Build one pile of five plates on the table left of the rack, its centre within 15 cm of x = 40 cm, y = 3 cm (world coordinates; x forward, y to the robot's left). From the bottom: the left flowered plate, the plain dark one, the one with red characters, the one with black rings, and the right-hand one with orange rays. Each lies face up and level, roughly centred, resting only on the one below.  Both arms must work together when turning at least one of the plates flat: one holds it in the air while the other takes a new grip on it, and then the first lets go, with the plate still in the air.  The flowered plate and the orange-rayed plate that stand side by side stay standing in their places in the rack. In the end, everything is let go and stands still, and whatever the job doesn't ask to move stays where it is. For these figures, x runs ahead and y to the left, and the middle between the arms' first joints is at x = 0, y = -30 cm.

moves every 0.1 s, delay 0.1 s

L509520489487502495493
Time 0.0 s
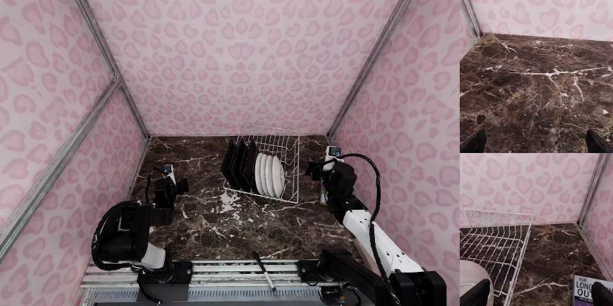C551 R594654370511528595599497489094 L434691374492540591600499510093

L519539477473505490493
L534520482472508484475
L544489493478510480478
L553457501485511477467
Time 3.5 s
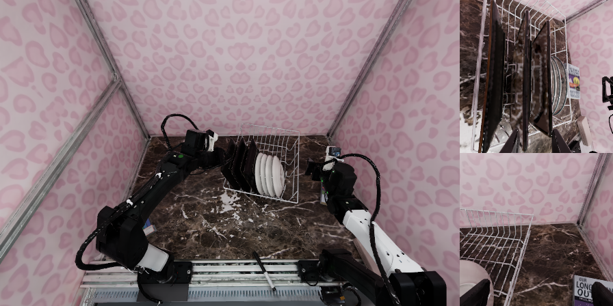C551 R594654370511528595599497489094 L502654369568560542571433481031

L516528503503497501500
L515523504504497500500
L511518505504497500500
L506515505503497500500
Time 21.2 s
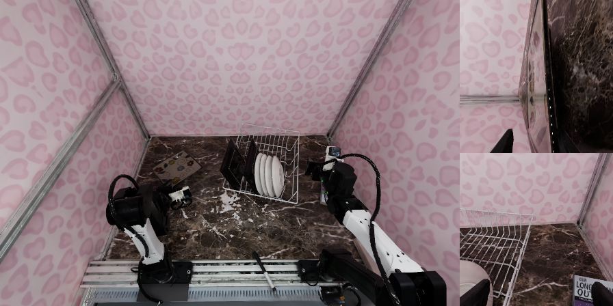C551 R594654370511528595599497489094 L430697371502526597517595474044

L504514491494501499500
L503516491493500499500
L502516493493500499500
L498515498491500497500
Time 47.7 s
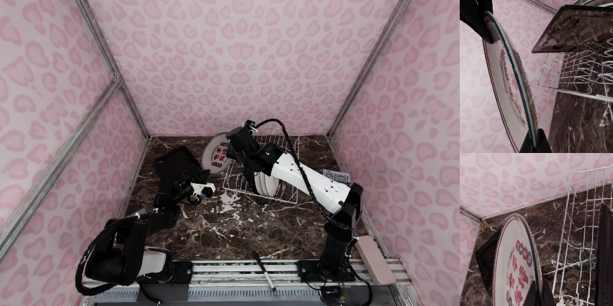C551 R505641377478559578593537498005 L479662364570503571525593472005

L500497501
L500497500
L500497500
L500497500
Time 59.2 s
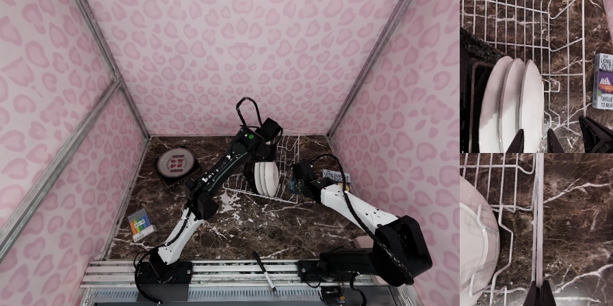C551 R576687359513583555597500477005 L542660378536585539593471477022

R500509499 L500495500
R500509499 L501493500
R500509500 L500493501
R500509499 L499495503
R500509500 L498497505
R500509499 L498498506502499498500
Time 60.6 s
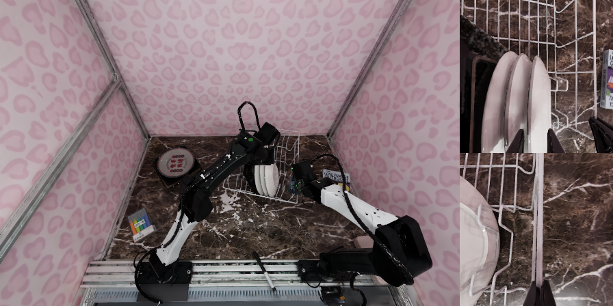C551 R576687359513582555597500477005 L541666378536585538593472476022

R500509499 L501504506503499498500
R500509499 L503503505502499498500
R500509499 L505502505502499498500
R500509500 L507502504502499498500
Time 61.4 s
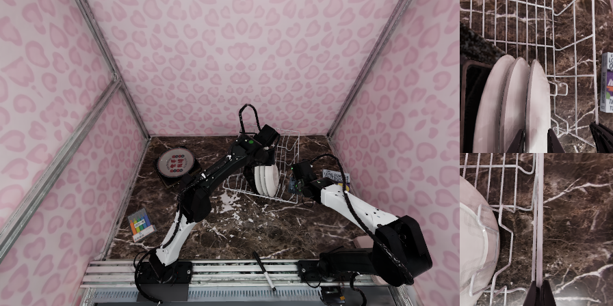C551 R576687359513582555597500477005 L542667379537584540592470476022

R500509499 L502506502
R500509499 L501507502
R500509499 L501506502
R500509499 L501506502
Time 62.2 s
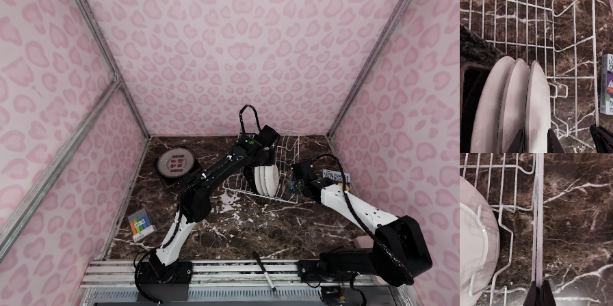C551 R576687359513582555597500477005 L543668380537583541592470476022

R500509499 L500504500
R500509499 L500503500
R500509499 L500503500
R500509499 L500503500
R500509499 L500503500
R500509499 L500502500
R500509499 L500502500
R500509499 L500502500
R500509499 L500502500
R500509499 L500502500
R500509499 L500502500
R500509499 L500502500
R500509499 L498501501
R500509499 L496499501
R500509499 L495500501
R500509499 L495501501
R500509499 L497502500
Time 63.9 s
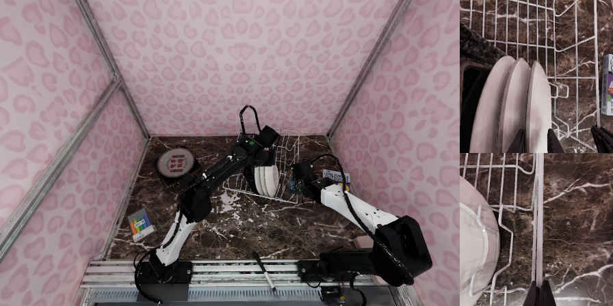C551 R576687359513582555597500477005 L543669380537584540593470477022

R500509499 L499501499
R500509499 L499500498
R500509499 L499500498
R500509499 L498500499
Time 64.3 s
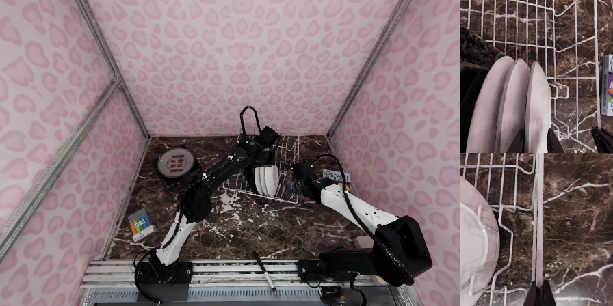C551 R576687359513582555597500477005 L543669380537583541592470477022

R500509499 L498500499
R500509499 L498500499
R500509499 L498500499
R500509499 L498500499
R500509499 L497501500
R500509499 L498500499
R500509499 L498500499
R500509499 L498500499
R500509499 L498500500
R500509499 L498500499
R500509499 L498500499
R500509499 L498500499
R500509499 L508495501501500497500
R500509499 L519490502502501494500
R500509499 L520487501502501490500
R500509499 L521484500501502487500
R500509499 L521482498501502484500
R500509499 L522475498501503481500
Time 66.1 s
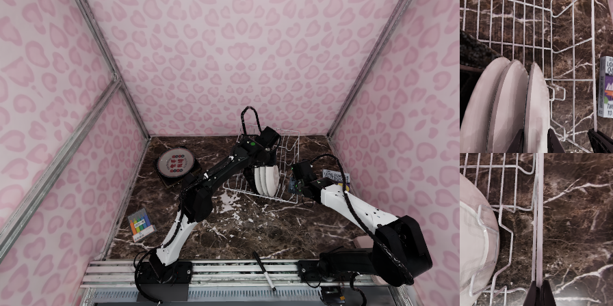C551 R576687359513582555597500477005 L546672380541583539591465478022

R500509499 L520466499503503479500
R500509499 L517457500504503478500
R500509499 L516455500504503477500
R500509499 L516455501504503477500
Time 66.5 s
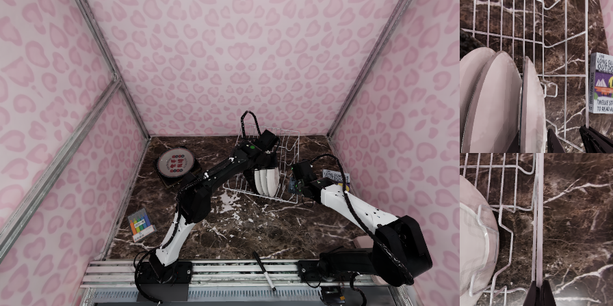C551 R576687359513582555597500477005 L548671378549580536587457478022

R500509499 L514458503504502477500
R500509499 L514459504504502478500
R500509499 L513460504504502478500
R500509499 L512461504505503479500
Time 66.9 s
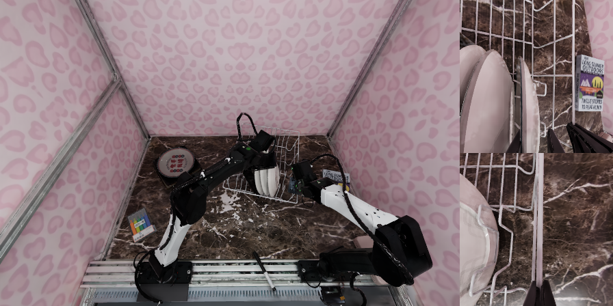C551 R576687359513582555597500477005 L549670378557575534582446480022

R500509499 L510462503505503479500
R500509499 L509462502505503479500
R500509499 L505468500503503482495
R500509499 L501473498502502485495
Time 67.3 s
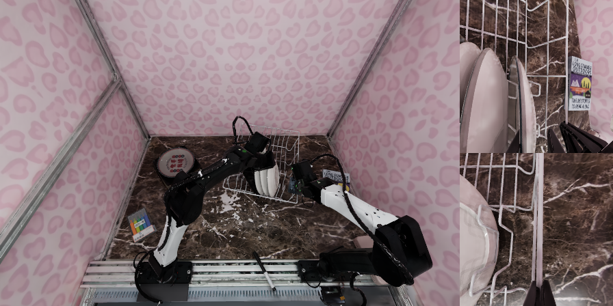C551 R576687359513582555597500477005 L548671378564570533577438482022

R500509499 L503472498503502487500
R500509499 L504472499503502489500
R500509499 L504480502503502492500
R500509499 L505487504502502494500
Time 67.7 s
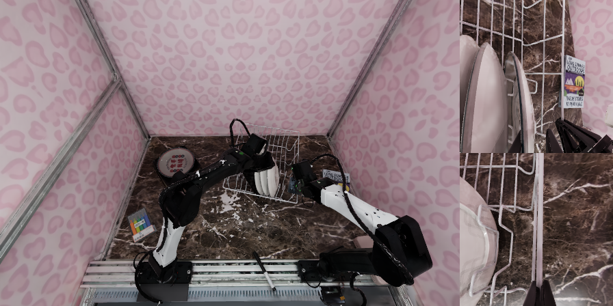C551 R576687359513582555597500477005 L548671377567567532574435483020

R500509499 L505487504502502494500
R500509499 L505487504502502494500
R500509499 L505486504503502494500
R500509499 L504487504503501494500
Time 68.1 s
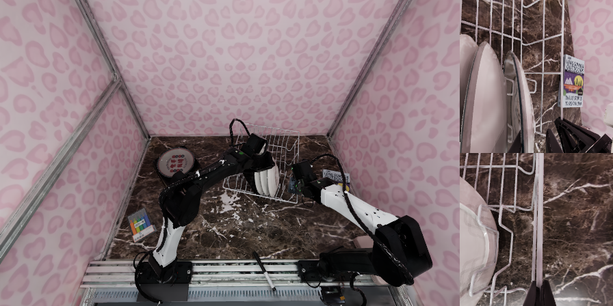C551 R576687359513582555597500477005 L548671376567567531573434483020

R500509499 L505487504503501494500
R500509499 L504487504503501494500
R500509499 L504487503503501495500
R500509499 L503488503503501496500
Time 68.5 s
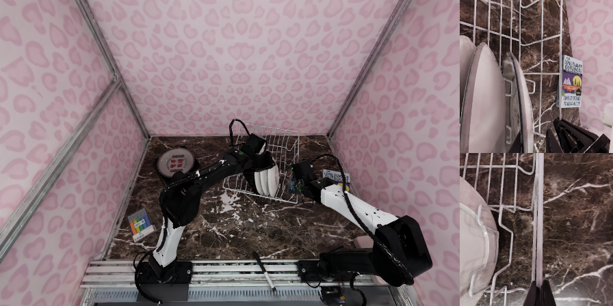C551 R576687359513582555597500477005 L549670377569565531572433483020

R500509499 L503489502502501497500
R500509499 L503490501502501498500
R500509499 L502491500
R500509499 L502492500
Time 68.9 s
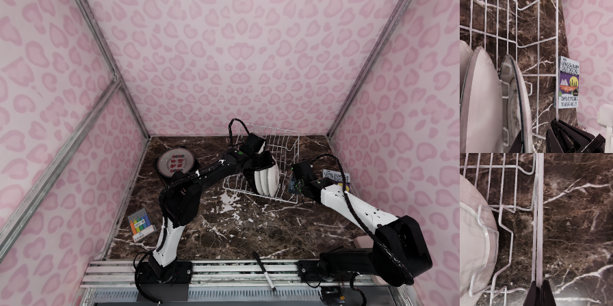C551 R576687359513582555597500477005 L549670377570564531571432482020

R500509499 L501492500
R500509499 L501493501
R500509499 L501493500
R500509499 L501492500
R500509499 L501493500
R500509499 L501493501
R500509499 L501494500
R500509499 L501495500
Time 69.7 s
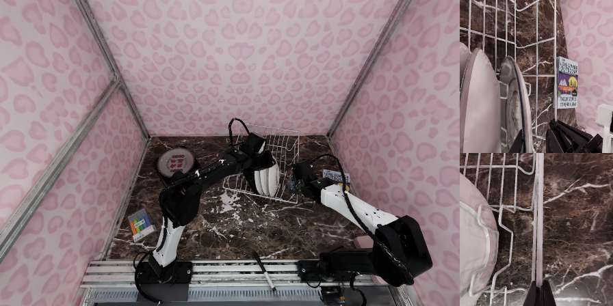C551 R576687359513582555597500477005 L549669378570564532570431482020

R500509499 L500498499
R500509499
R500509499
R500509499
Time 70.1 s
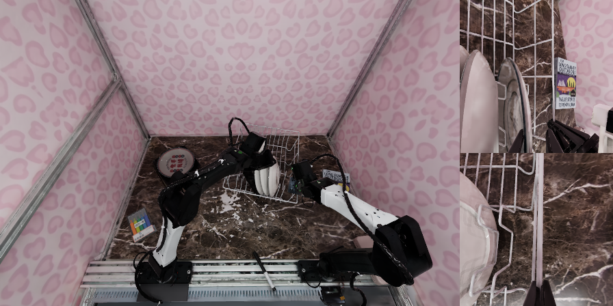C551 R576687359513582555597500477005 L549668378571563532570431481020

R500509499
R500509499
R500509499
R500509499 L502508501499500501500
R500509499 L504514501497500501500
R500509499 L504514502
R500509499 L503514502
R500509499 L503515502497500501481
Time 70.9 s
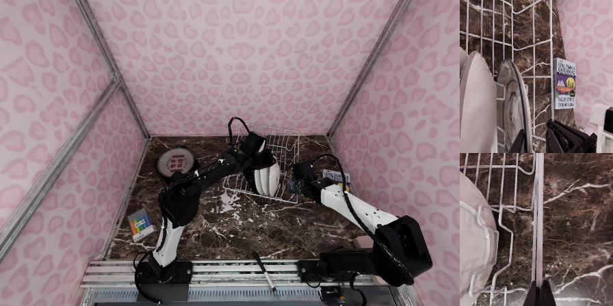C551 R576687359513582555597500477005 L550667378571563532570431480020

R500509499 L502517501497500501481
R500509499 L503517501497500501495
R500509499 L503516501497500501500
R500509499 L503516501497500501500
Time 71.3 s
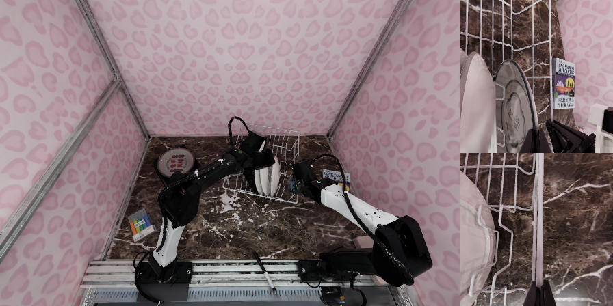C551 R576687359513582555597500477005 L549667378571563532570431481005

R500509499 L502516502497500501500
R500509499 L502514502
R500509499 L501512502
R500509499 L500507501498500501497
R500509499 L499502500498500500497
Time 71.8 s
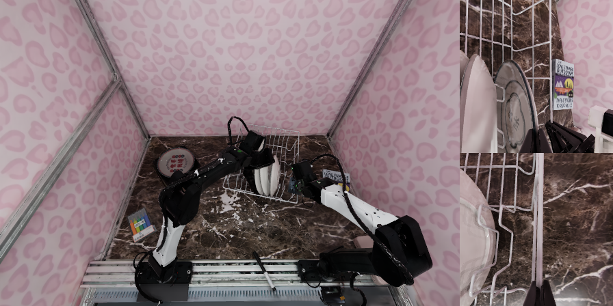C551 R576687360513582556597500477005 L549667379572562532569430482005

R500509498 L498494501
R499509498 L497487501498500499497
R499509498 L498477500
R499509498 L499467497
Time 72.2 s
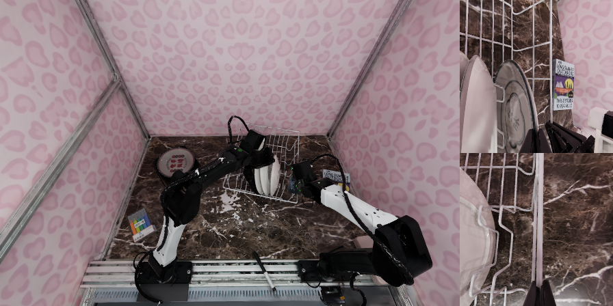C551 R576687360513582556597500477005 L550667379571564530570431483005

R499509498 L500453494
R500509498 L501442491501500498497
R500509498 L494439482501500503497
R500509498 L485444475501500510497
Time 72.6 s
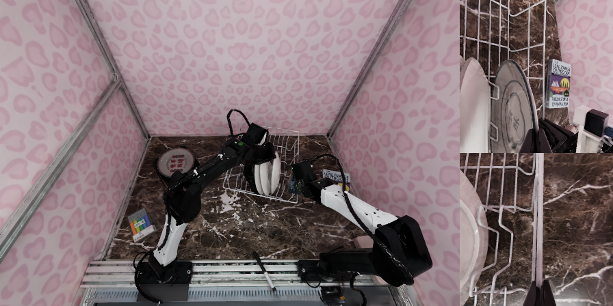C551 R576687360513582556597500477005 L550656380571564531570431483005

R499509498 L480438470506501510497
R499509498 L476433470511501508497
R500509498 L466428471516502507497
R500509498 L459417470520502505497
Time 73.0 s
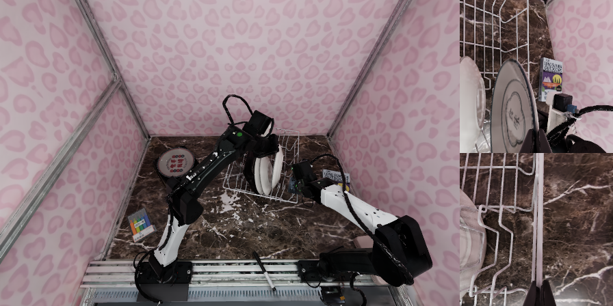C551 R576687360513582556597500477005 L547641373566568533575438477005

R499509498 L450403466525503502497
R499509498 L444391461529504500497
R500509498 L435391459531504501497
R500509498 L431397461533504502497
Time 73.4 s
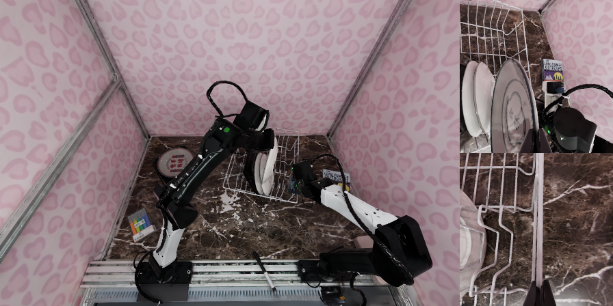C551 R576687360513582556597500477005 L536619365565563542576447462005

R499509498 L426414468534505505497
R500509498 L423429473534505509497
R500509498 L420449487535503514497
R499509498 L421465497535501518497
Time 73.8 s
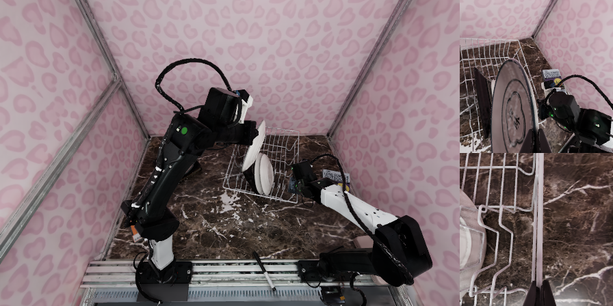C551 R576687360513582556597500478005 L516598357565553554575464445005

R499509498 L426488508533500523497
R499509498 L432497519533501524497
R500509498 L439508528532501525497
R500509498 L444514533531501525497
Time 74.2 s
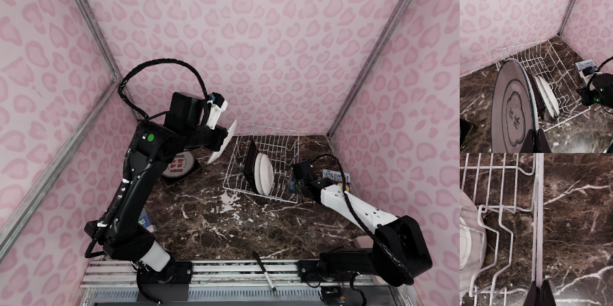C551 R576687360513582556597500478005 L493607361550559564581495441005

R500509498 L451517535530502524497
R500509498 L454517536529503523497
R499509498 L456515538530503523497
R499509498 L457514538530502523497
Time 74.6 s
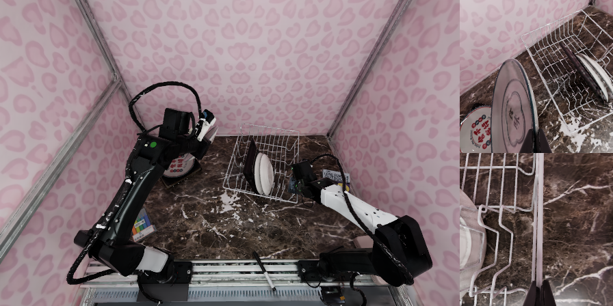C551 R576687360513582556597500478005 L476631373535564569576524440005

R499509498 L458514537531502523497
R500509498 L457513537531502524497
R500509498 L456510538532501525497
R499509498 L455506539533501526497
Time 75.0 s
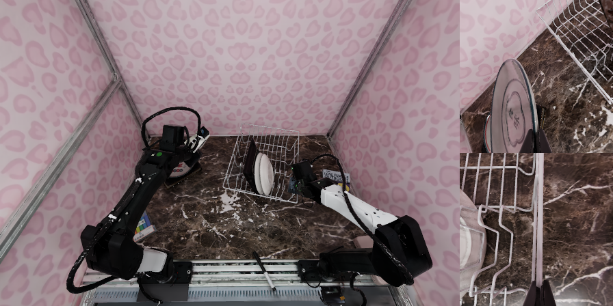C551 R576687360513582556597500478005 L464649380524564573567543440005

R499509498 L455506538534501527497
R499509498 L455509537533500528497
R500509498 L456522531527500528497
R499509498 L458532524522499528497
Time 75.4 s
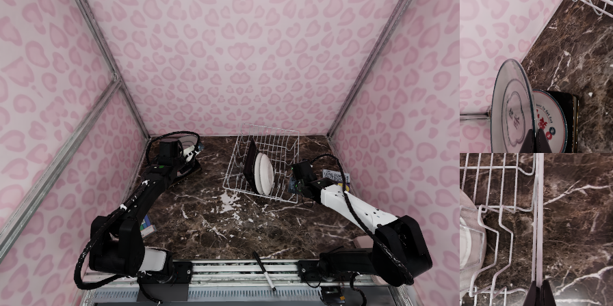C551 R576687360513582556597500478005 L450671387511558581551567446005

R499509498 L464532515515500524497
R500509498 L469528509512500521497
R500509498 L478506509512500515497
R499509498 L484492510513499511497
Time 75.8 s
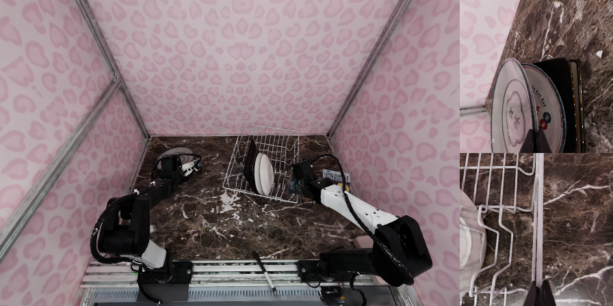C551 R576687360513582556597500478005 L443690386504563578539571441005

R499509498 L489477513514499508497
R500509498 L490471513515498506497
R500509498 L491472512513498505497
R500509498 L491475510512497504497
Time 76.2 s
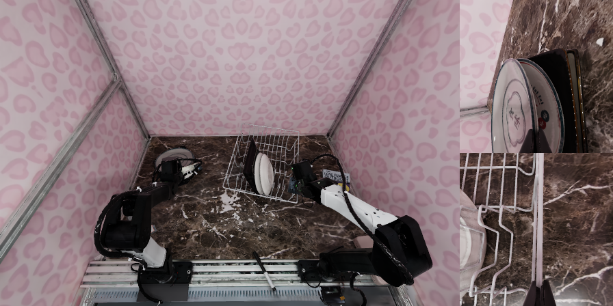C551 R576687360513582556597500478005 L442690387503560580535574443005

R499509498 L491477508511497504497
R500509498 L491477508510497504497
R500509498 L492478507510497503497
R499509498 L494480506508498502497
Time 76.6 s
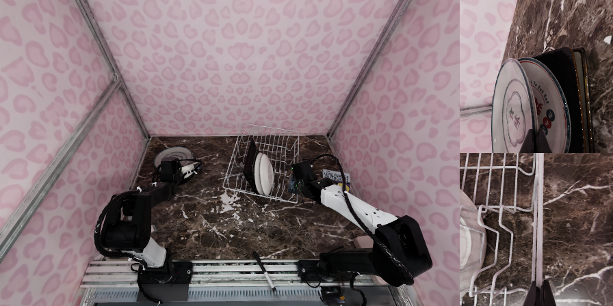C551 R576687360513582556597500478005 L441689388500558582534577446004

R499509497 L497482505507499501497
R499509498 L499486503505500500497
R500509498 L501491502503500500497
R500509498 L501497501
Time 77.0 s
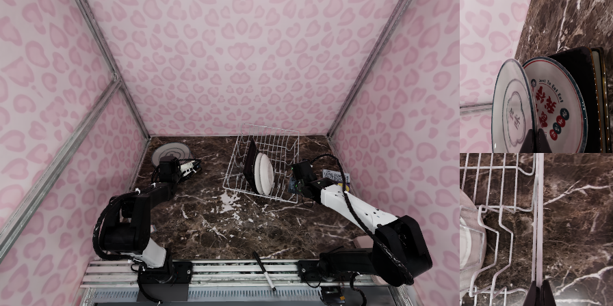C551 R576687360513582556597500478005 L440685389499552585534581451004

R500509498 L501501499
R500509498 L502502499
R500509498 L501502499
R499509498 L501502499
R499509498 L501502499
R499509498 L502502499
R499509498 L501502499
R499509498 L501502499
R500509498 L500502499
R500509498 L501502499
R499509498
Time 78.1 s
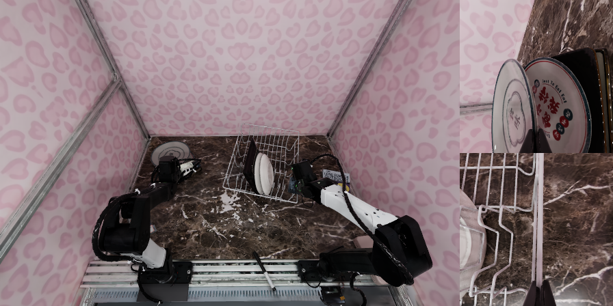C551 R576687360513582556597500478005 L440685389498552585534581451004

R499509498
R499509498
R500509498
R500509498
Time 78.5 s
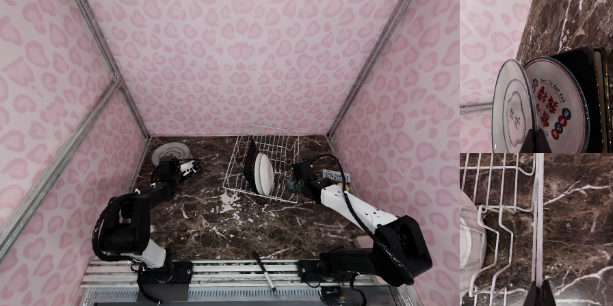C551 R576687360513582556597500478005 L440685389499553585534580451004

R499509497
R500509497 L501504501501501499497
R500509498 L502509502501501498497
R499509498 L505520503502501496497
R499509498 L508530504503501495497
R500509498 L507535504503501495497
R499509497 L506532504503501495497
R499509498 L505517506505501496497
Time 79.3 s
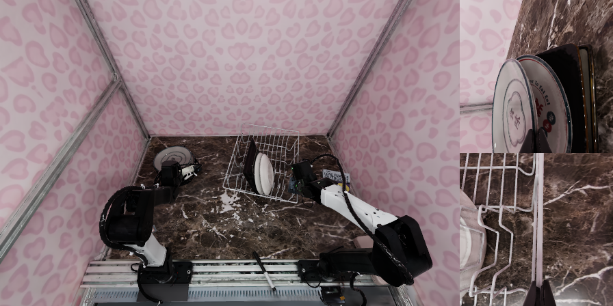C551 R576687360513582556597500478005 L440695388500554584536579450004

R500509498 L505508507506500497497
R500509497 L504509503503500497497
R499509498 L504511500
R499509497 L503509499500501498514
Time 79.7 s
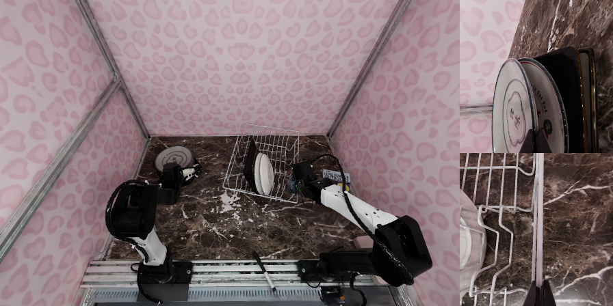C551 R576687360513582556597500478005 L441695390500549587537581454004

R499509497 L503509499500501498514
R500509498 L503510498499501498511
R500509498 L502516495496501498500
R499509498 L501517494494500499500
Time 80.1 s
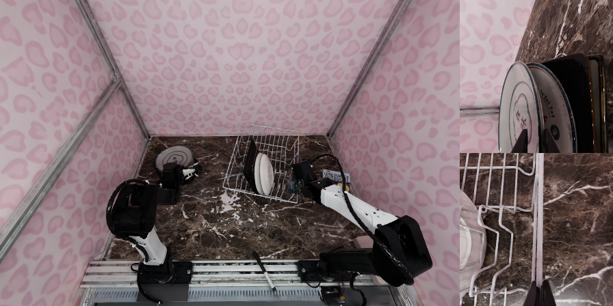C551 R576687360513582556597500478005 L441694391501546589537582457016

R499509497 L500512495495500499500
R500509497 L501508496495500497500
R500509498 L501507496493500496500
R499509498 L502508495489500492500
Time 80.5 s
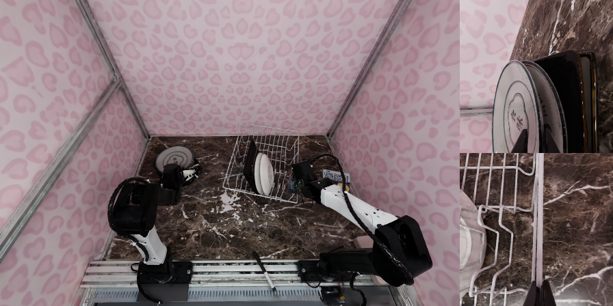C551 R576687360513582556597500478005 L442697390502549587539580454016

R499509497 L502505497487500488500
R499509497 L502499500486500485500
R500509497 L502498498484500484500
R499509497 L502498495483500484500
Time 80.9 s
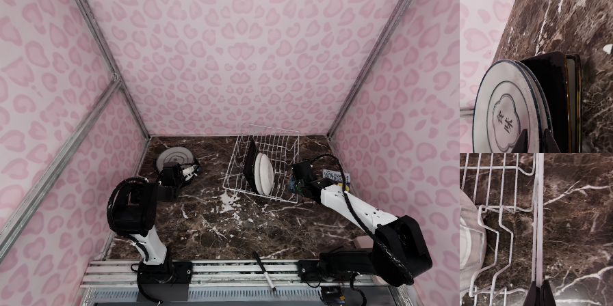C551 R576687360513582556597500478005 L443699390509558581548569445016

R499509498 L502498494483500484500
R500509497 L503498493483500484500
R499509497 L503498492484501485500
R500509497 L506495490486501487500
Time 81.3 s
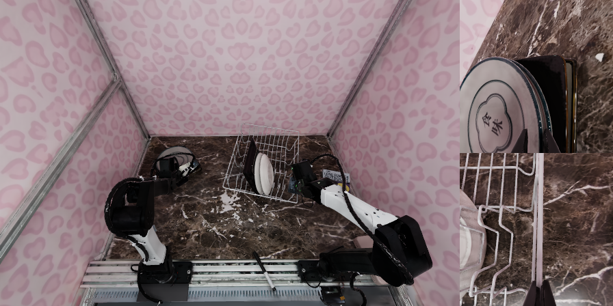C551 R576687360513582556597500478005 L443699390518568571558551436016

R500509498 L508493488488501489500
R499509497 L513483484490501492500
R499509497 L516474480491500494500
R499509497 L524457479492499494500
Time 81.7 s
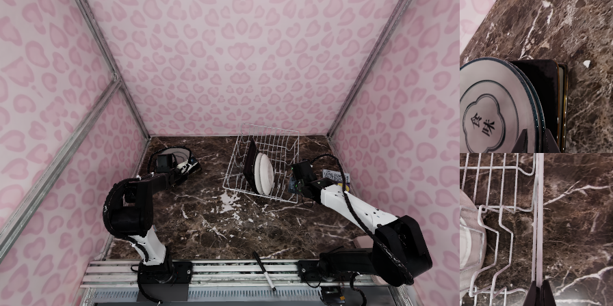C551 R576687360513582556597500478005 L444696388522571567562543434016

R500509497 L532446480491497493500
R500509497 L537451469480489491505
R500509497 L536462455468481490505
R500509497 L538465457467479489505
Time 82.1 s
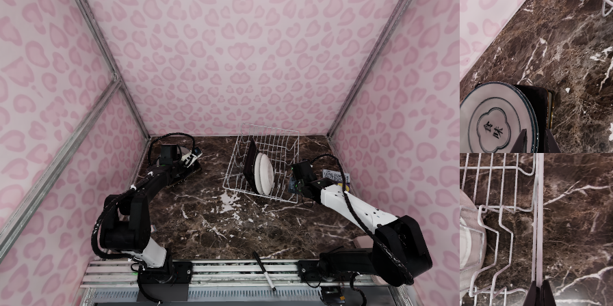C551 R576687360513582556597500478005 L458677386527572564568533435019

R499509497 L539462462471479490500
R499509497 L541458470476480491500
R500509497 L543458476479481492500
R499509497 L546466480480481493500
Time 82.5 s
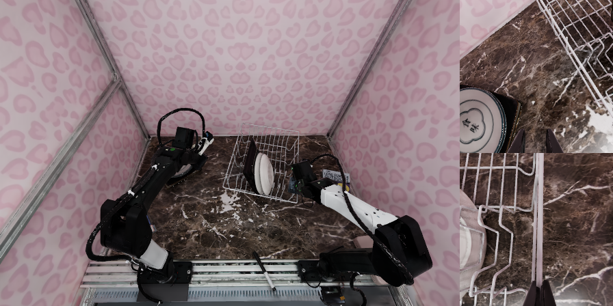C551 R576687360513582556597500478005 L477657382530577557580513441020

R500509497 L547474481480480493500
R500509497 L549481482481480494500
R499509497 L550484484482481494500
R500509497 L553495486483481494500
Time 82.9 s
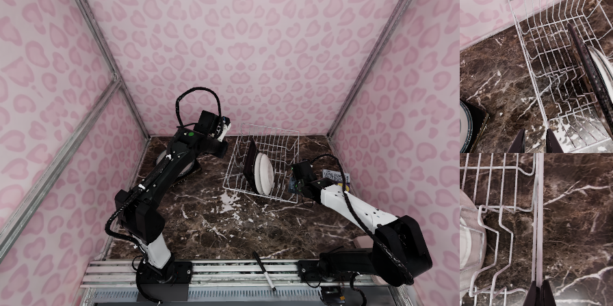C551 R576687360513582556597500478005 L500644381533578553587496451020

R500509497 L554505488483481495500
R500509497 L554523490482482496500
R499509497 L554534494482483498500
R499509497 L543544497484485500500
